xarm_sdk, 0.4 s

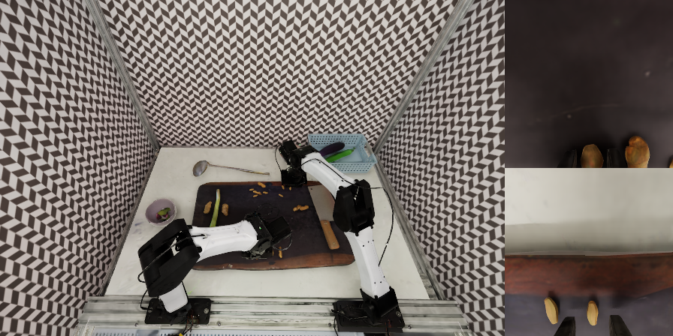R 464 -92 57, 17 0 -99, 2 -100 0, 26. L 184 59 47, 19 2 -98, 4 -100 -2, 22. Camera -101 74 865, 63 0 -77, 1 -100 1
right.set_servo_cartesian([463.6, -92.2, 57.0, 179.9, -9.8, 1.0])
right.set_gripper_position(233)
left.set_servo_cartesian([184.1, 59.1, 46.8, -179.0, -11.3, 2.0])
left.set_gripper_position(198)

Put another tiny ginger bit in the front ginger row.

right.set_servo_cartesian([464.3, -94.4, 47.8, 180.0, -10.2, 1.1])
right.set_gripper_position(235)
left.set_servo_cartesian([183.8, 55.8, 77.2, -180.0, -10.8, 2.1])
left.set_gripper_position(189)
